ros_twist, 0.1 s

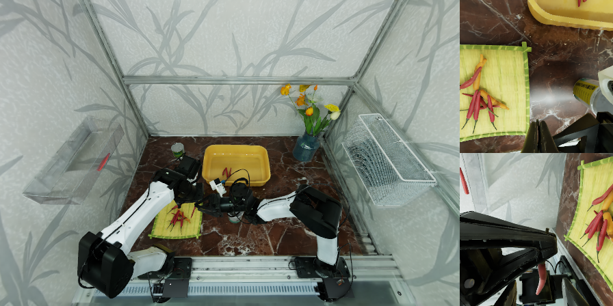R 188 176 160, -2 99 -13, 8 -13 -99, 43. L 231 191 161, 26 -16 -95, 1 -99 17, 3. Camera -128 59 868, 64 -1 -76, 0 -100 0

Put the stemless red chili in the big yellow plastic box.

right_twist: {linear: {x: -0.004, y: 0.027, z: -0.004}, angular: {x: 0.01, y: -0.05, z: 0.00}}
right_gripper: {position: 0.044}
left_twist: {linear: {x: -0.001, y: 0.012, z: -0.002}, angular: {x: 0.00, y: 0.03, z: 0.04}}
left_gripper: {position: 0.000}
